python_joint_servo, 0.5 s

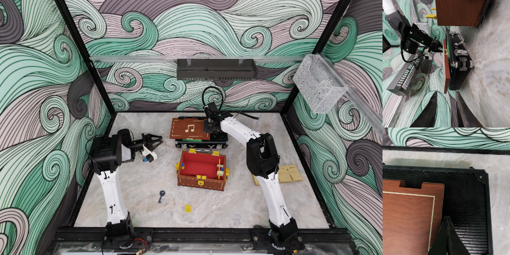R joints 28 137 117 -40 13 22, 536 -69 82, 56 2 -83, 4 -100 0, 0. L joints 10 131 60 52 79 108, 451 213 83, 34 -94 -5, -2 5 -100, 33. Camera -139 40 871, 65 1 -76, 0 -100 0
right.servo_j([0.482, 2.386, 2.043, -0.697, 0.232, 0.376])
right.gripper.move(0.000)
left.servo_j([0.168, 2.285, 1.048, 0.909, 1.386, 1.885])
left.gripper.move(0.033)

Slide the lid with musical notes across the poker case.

right.servo_j([0.465, 2.359, 2.075, -0.757, 0.225, 0.361])
